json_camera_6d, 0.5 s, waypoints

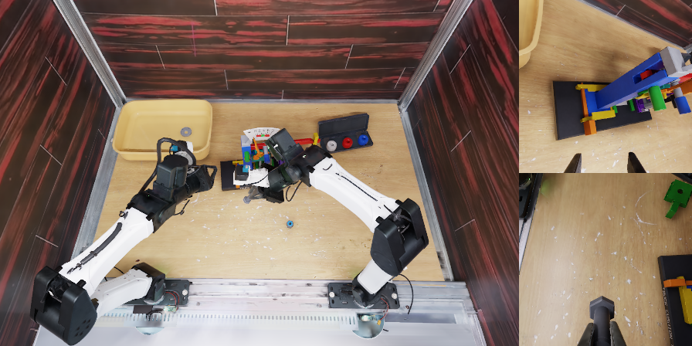R -18 62 878, -65 43 63, -5 -85 53, 12. L -147 -7 909, 42 -36 83, 84 -19 -50, 33. Camera 981, -1 -49 -87
{"right": {"position": [-0.018, 0.062, 0.878], "rotation": [-0.759, -0.308, -0.574, -0.055, -0.848, 0.527], "gripper": 0.012}, "left": {"position": [-0.147, -0.007, 0.909], "rotation": [-0.339, -0.913, -0.227, 0.844, -0.189, -0.502], "gripper": 0.033}}

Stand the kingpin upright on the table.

{"right": {"position": [-0.019, 0.102, 0.943], "rotation": [-0.951, -0.150, -0.270, -0.005, -0.866, 0.500], "gripper": 0.000}, "left": {"position": [-0.174, -0.002, 0.941], "rotation": [-0.523, -0.848, -0.086, 0.836, -0.490, -0.246], "gripper": 0.033}}
